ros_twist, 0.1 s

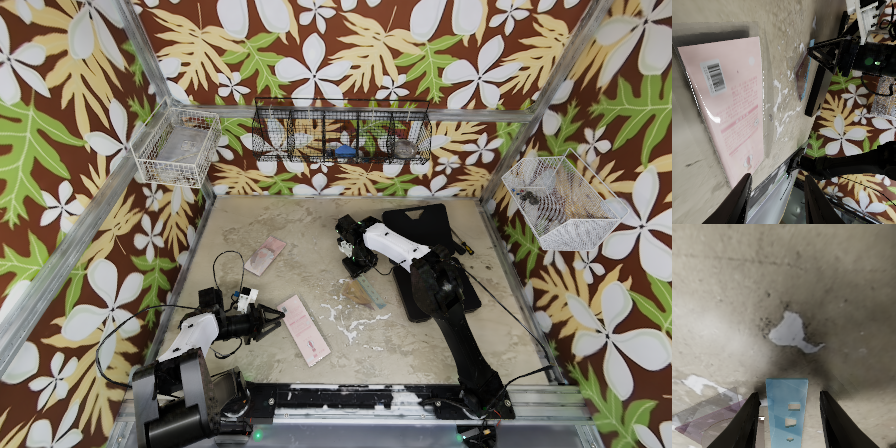R 377 -27 13, 0 -1 -100, 56 -83 1, 45. L 187 212 87, 32 -83 -45, 28 -37 89, 39. Camera -103 56 882, 63 0 -78, 1 -100 1

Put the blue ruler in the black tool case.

right_twist: {linear: {x: 0.001, y: 0.003, z: 0.002}, angular: {x: 0.00, y: 0.00, z: 0.00}}
right_gripper: {position: 0.045}
left_twist: {linear: {x: 0.000, y: 0.000, z: 0.000}, angular: {x: 0.00, y: 0.00, z: 0.00}}
left_gripper: {position: 0.040}
